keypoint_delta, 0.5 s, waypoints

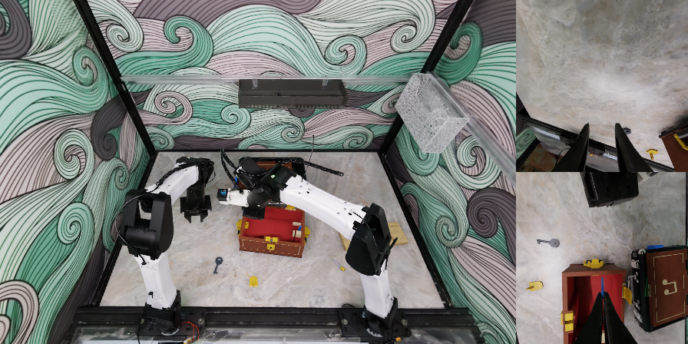R -41 695 434, -35 91 23, 11 -20 97, 3. L -228 783 450, -16 97 -16, 95 20 23, 34. Camera 871, 0 76 65, 100 0 0

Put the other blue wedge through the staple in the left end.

R514521522503503459502512451 L500500500504501501496500499
